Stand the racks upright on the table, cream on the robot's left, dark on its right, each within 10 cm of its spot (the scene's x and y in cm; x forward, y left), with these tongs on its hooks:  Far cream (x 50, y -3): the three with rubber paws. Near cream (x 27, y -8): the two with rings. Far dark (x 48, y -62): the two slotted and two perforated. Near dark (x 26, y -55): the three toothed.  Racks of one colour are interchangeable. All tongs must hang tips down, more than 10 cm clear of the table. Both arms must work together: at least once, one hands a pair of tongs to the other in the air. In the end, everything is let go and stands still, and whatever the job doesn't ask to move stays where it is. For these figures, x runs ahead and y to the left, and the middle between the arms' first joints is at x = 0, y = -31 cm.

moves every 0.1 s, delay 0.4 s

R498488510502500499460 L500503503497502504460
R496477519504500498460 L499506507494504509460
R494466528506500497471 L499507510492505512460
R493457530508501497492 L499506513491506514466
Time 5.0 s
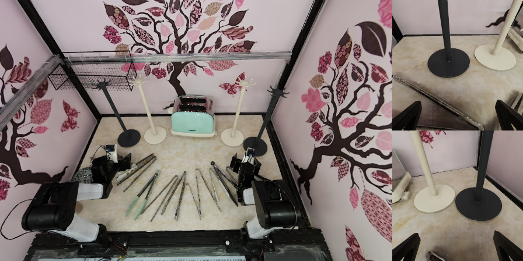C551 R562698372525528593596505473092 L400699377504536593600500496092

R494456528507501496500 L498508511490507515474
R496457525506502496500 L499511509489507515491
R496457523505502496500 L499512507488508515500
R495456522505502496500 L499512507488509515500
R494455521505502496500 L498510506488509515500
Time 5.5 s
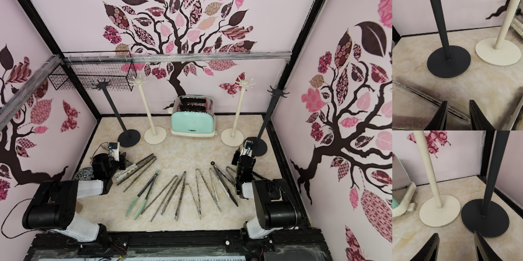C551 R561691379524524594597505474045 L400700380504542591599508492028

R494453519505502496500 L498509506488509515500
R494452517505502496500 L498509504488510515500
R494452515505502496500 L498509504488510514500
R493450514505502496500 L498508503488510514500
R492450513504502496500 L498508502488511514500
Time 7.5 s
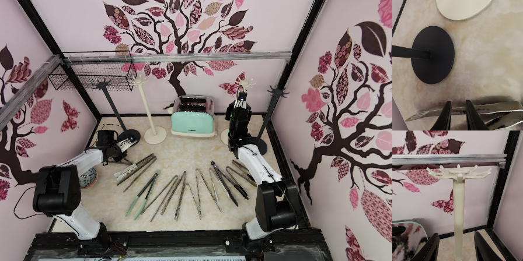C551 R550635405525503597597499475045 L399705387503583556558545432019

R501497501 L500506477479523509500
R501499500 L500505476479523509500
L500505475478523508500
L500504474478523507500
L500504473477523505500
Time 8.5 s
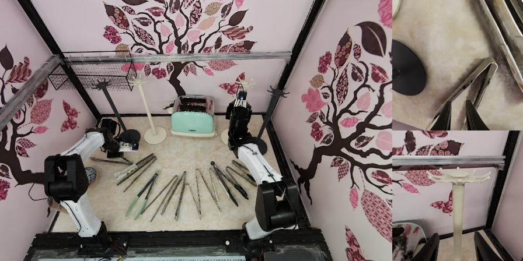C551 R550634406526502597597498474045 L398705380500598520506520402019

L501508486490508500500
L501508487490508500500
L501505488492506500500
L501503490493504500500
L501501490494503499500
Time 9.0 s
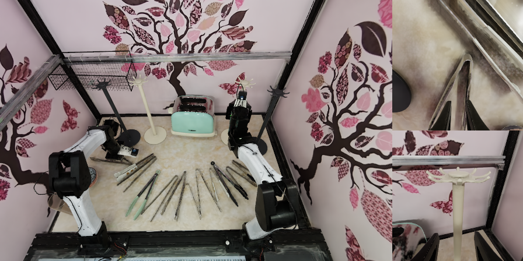C551 R550634406526502597597498474045 L398708376499600507490507401019

L501501491494502499500
L502501491494501499500
L502501491495501499500
L502501492495501499500
L501500494497500499500
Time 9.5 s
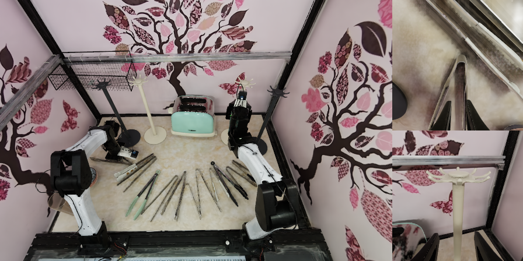C551 R550634406526502597597498474045 L398710375499600504485503401019

L501500496
hold
hold
hold
hold
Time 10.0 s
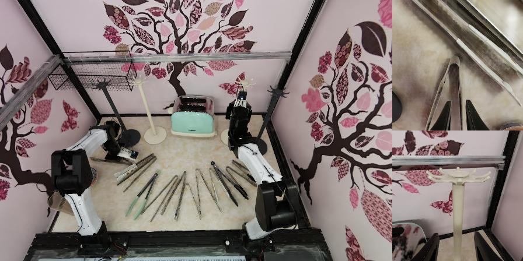C551 R550634406526502597597498474045 L398710373499600499484499401019

hold
R504500511
R507500522
R508500531
R511502534
R511502534
R510500534
R506500523
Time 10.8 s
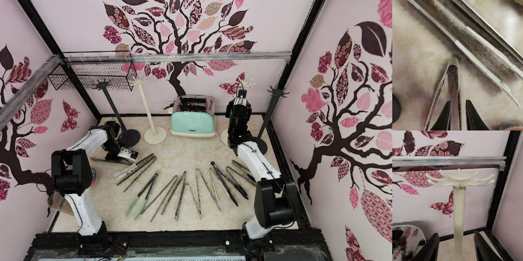C551 R551633409527502596596498473045 L398710372500600499484499401019

R502501513
R499501504
R499500503
R500500503501499500460
R500499503501499500460
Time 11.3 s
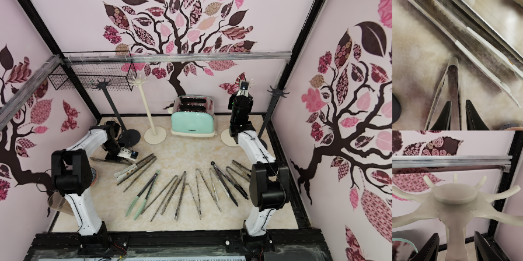C551 R555634421527502596596498473045 L398710373500600499484499401019

R500500503501499500476
R500500502501499500482
R500500502500500500482
R500500501500500500482
hold
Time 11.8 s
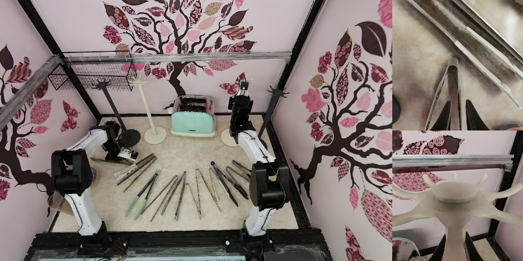C551 R555634421527502596596499473019 L398710372500600499484499401019

hold
R500490500502500500490
R500480499505500499490
R502469491505501499490
R503459482505501499490
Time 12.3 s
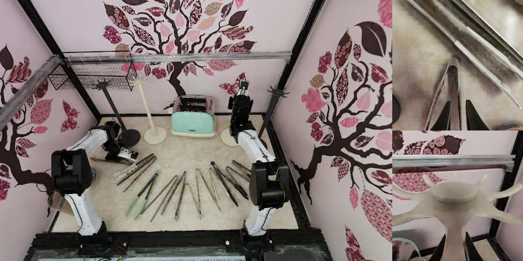C551 R555634422526502597597499474019 L398710372500600499484499401019

R503450467505502499490
R503442452505502500490
R503444455506502500490
R499441451509501500490
R495438451512500500490
R493441455513499501490
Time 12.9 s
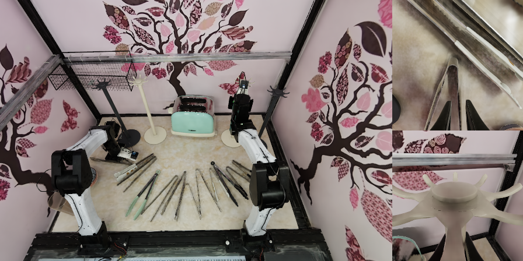C551 R555633421526506596597497475019 L398710372500600499484499401019

R484439453514496501490
R479438452515494502490
R483443460515496502490
R487447466515496502490
R482450468514494503490
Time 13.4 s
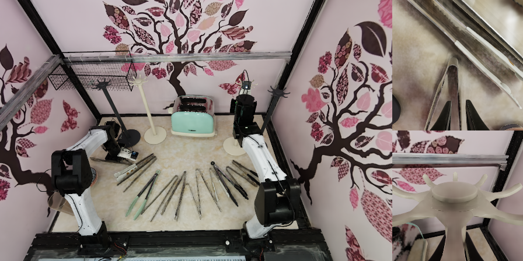C551 R554629409525512596597494476019 L398710372500600499484499401019

R472452465514490503490
R470452465514490503490
R464452467514487504490
R463452471515486504490
R469454475514488505490
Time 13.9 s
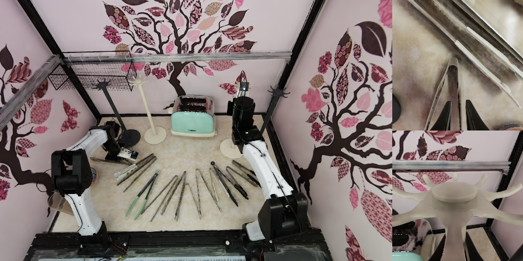C551 R547623400518511598598495483019 L398710372500600499484499401019

R465457478514487505490
R462458481514486505490
R467457482515488506490
R464458487515487506490
R461460492514487506490
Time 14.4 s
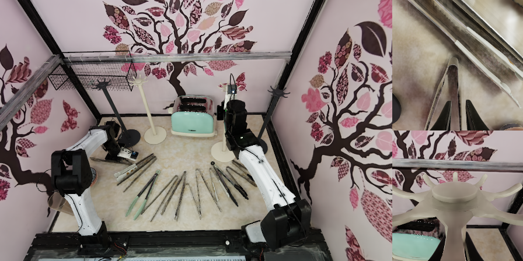C551 R532622395501512599600495500019 L398710372500600499484499401019

R466461494514489507490
R462460497515488507490
R461453497517487509490
R466446497519489510490
R464444498520489510490
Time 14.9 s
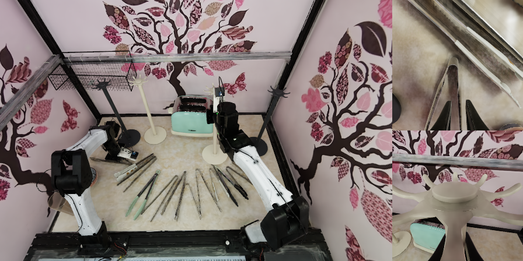C551 R518625394485515598599495516019 L398710372500600499484499401019

R463443498520489511490
R466443498519490511490
R470446497519491511490
R476447495518493510490
R480450494517494510490
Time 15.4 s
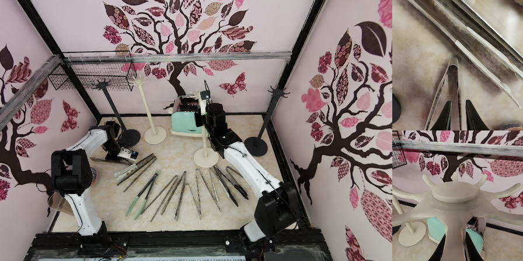C551 R505632396472520594596496529019 L398710372500600499484499401019

R483452494516495510490
R486453494515496509490
R490456493514497509490
R492459493513497508490
R493462492512497508490
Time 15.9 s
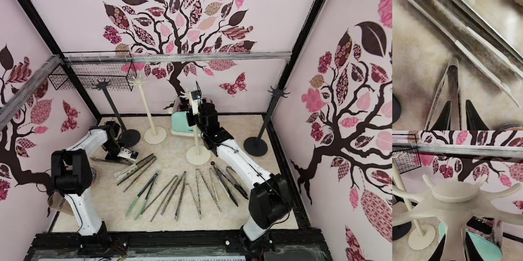C551 R494633399463516591592497538019 L398710372500600499484499401019

R494464492512498508490
R494467492512498508490
R494468492512498507490
R495468492511498507490
R496467492511498507490
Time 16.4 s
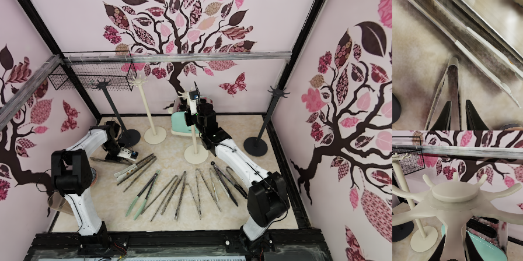C551 R492633399461515591592497540019 L398710372500600499484499401019

R496468492511499507490
R496468492511499507490
R496467492511499507490
R497468493510499507490
R500468494509499506490
R502469496509500506490
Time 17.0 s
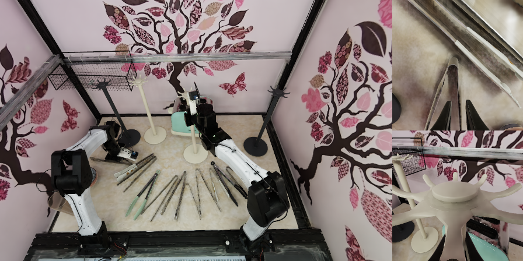C551 R491633399460513591591498541019 L398710372500600499484499401019

R503471496509500505490
R504473496508501505490
R504478496506501504490
R503484497504500503490
R502492498
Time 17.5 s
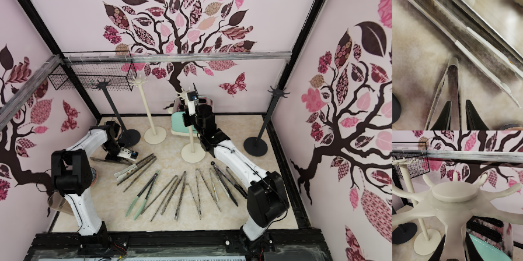C551 R489631399458510590591498542019 L398710372500600499484499401019

hold
R500504502
R500504502
R500504501
R500511501
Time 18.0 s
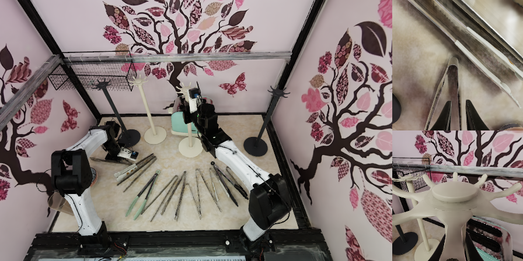C551 R490624397458502591591499542019 L398710372500600499484499401019

R500517501
R500522501
R500520501
R500514501
R500505501
R499502501
R499503501
R500507502
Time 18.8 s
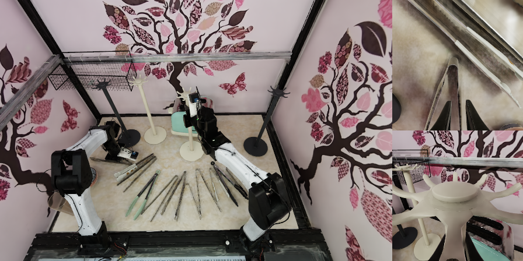C551 R490631397458505591591499542019 L398710372500600499484499401019

R500511502
R500510502
R499507502
R499505502
R499505502
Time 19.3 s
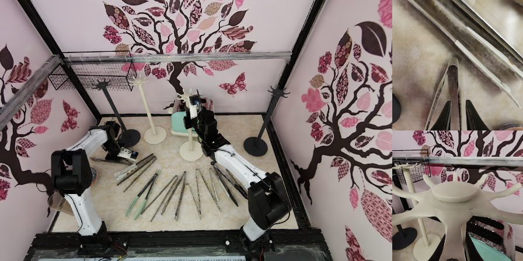C551 R490633397458503591591499542019 L398710372500600499484499401019

R499505502
R499505502
R499505502
R499505502
R499505502
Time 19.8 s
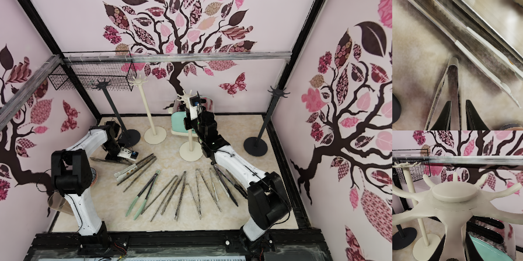C551 R490634397458502591591499542019 L398710372500600499484499401019

R498505502
R498505502
R499506502
R500508501
R500508501
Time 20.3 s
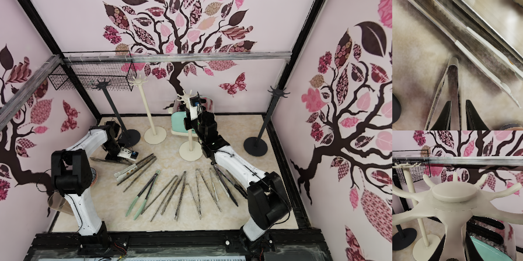C551 R490634397458502591591499542019 L398710372500600499484499401019

R499508501
R499508501498500498527
R499508501498500498527
R500509501497500498523
R499522501492500495500
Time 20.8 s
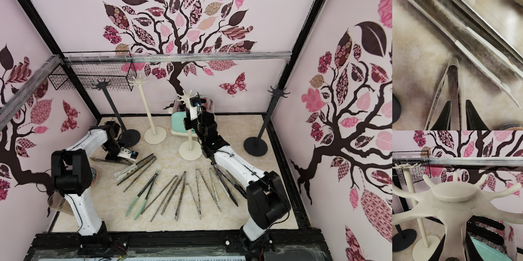C551 R490634397458501591591500542019 L398710372500600499484499401019

R499528502490500494500
R499528502490500494500
R499528502490500494500
R499526502490500494500
R505523489492500495500
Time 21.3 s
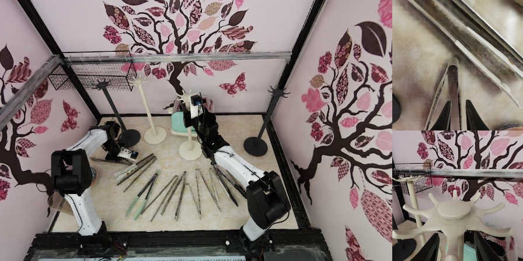C551 R490628397458492590591500542045 L398710372500600499484499401019

R511519476493500496500
R519513465496501497500
R522503460
R530498473500504500500
R537501488499507499500
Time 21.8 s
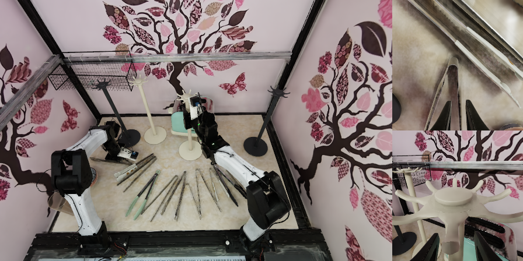C551 R491633396458499591591500542045 L398710372500600499484499401019

R541507500497509499500
R546511507496511498500
R547512508496511498500
R546509507497511499500
R547508505497511499500
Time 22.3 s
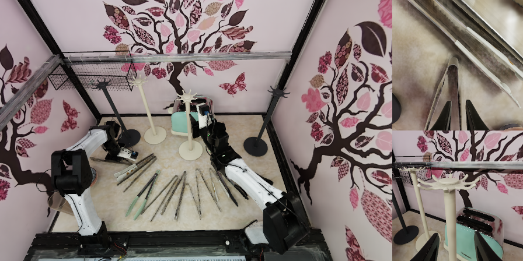C551 R500631385460498592592500540045 L398710372500600499484499401019

R546507504497510499500
R546507503497510499500
R546508502497510499500
R545510500497510499500
R545510499497510499500
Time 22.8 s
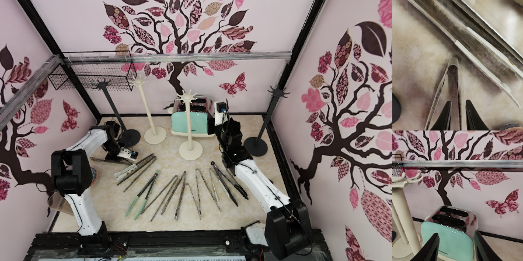C551 R519632389475499597597500525045 L398710372500600499484499401019

R545509498497510499500
R545508497497510499500
R545509496497510499500
R545510494497510500500
R544510493497510500500
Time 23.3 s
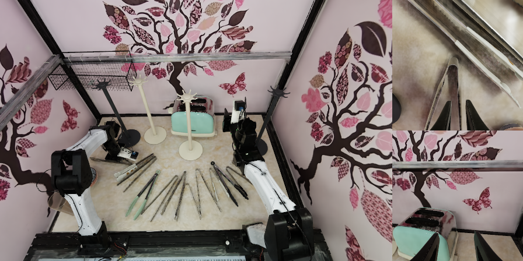C551 R539631391491499600600500509045 L398710372500600499484499401019

R544510493497510500500
R543510492497510500500
R541510491497509500500
R536511491497508500500
R529510491497507500500
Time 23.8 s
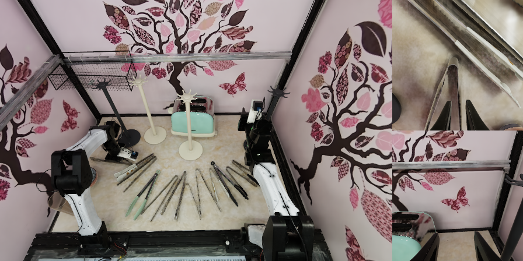C551 R558631390507499600600500493045 L398710372500600499484499401019

R522509495497505500500
R518509498497504500500
R516509500497503500500
R514509502497503500500
R512509503497502500500
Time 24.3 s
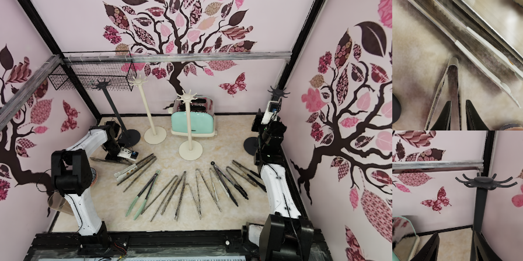C551 R574631387520499598598500480045 L398710372500600499484499401019

R511508504497502500500
R511505504
R511502503499502500500
R509501503
R506501502
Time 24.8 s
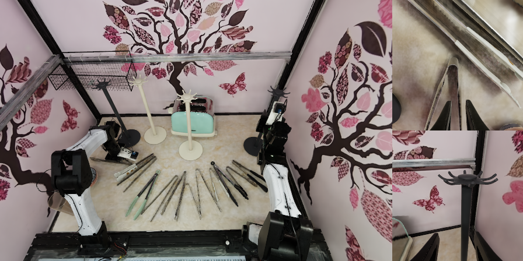C551 R579633387524500597597500476045 L398710372500600499484499401019

R504500502
R503499502
R503499502
R503499502
R502499501
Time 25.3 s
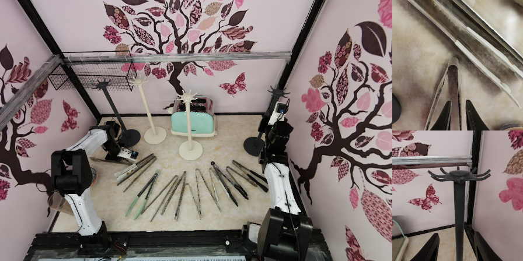C551 R582634388526502597597500474045 L398710372500600499484499401019

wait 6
R504500511
R507500523
R510500531
R510501533
R510498531
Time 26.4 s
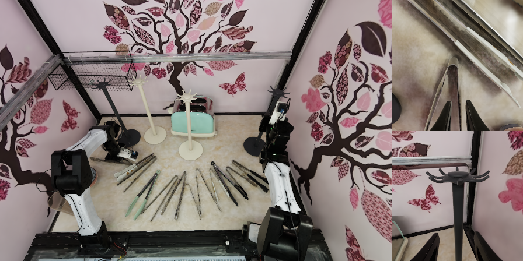C551 R582634388526502597597500474045 L398710372500600499484499401019

R509496531
R506495520
R502496510
R500497501
R500496500
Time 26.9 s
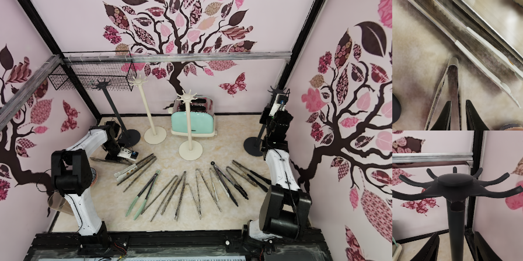C551 R586635401526504597597500474045 L398710372500600499484499401019

R500497500501500499460
R500497500501500499460
R500498500501500499476
R500498500501500500482
R500498500501500500482
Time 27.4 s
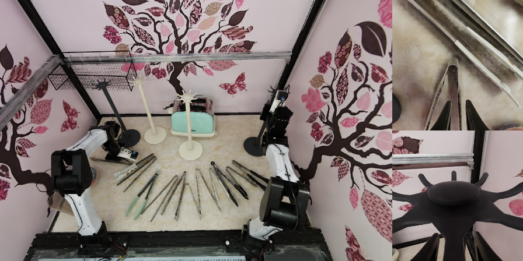C551 R588635405526503597597500474035 L398710372500600499484499401019

R500498500501500500482
R500498500
R500498500
R499488500503500499490
R499479500505500499490
R490471503505499499490
R480464505505497499490
R467461506505495499490
R455458505506493499490
R461459503508494499490
R462457502509494499490
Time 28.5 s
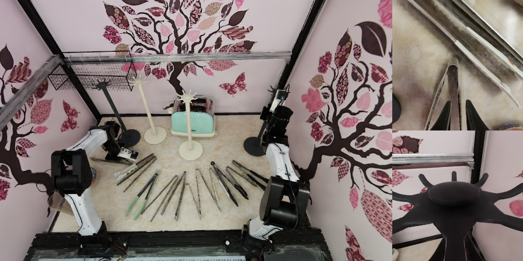C551 R587634406526504597597499474019 L398710372500600499484499401019

R467455500510496499490
R471454499511497499490
R471454498511497499490
R475456497511497500490
R479458497511498500490
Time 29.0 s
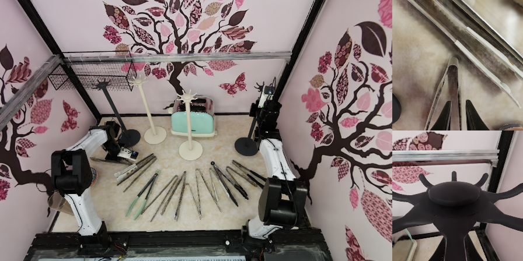C551 R573633409516510598599499484019 L398710372500600499484499401019

R483460496511499500490
R486461496511500500490
R491464496511500500490
R494465495511501500490
R496467495511501500490
